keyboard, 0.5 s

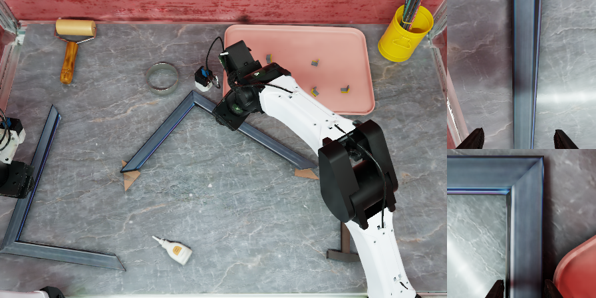R 15 813 443, -32 92 21, 58 1 81, 30. L -423 765 255, -7 98 16, 99 9 -13, 59. Camera 836, 1 92 40, 100 -1 0

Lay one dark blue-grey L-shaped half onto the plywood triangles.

R> x12
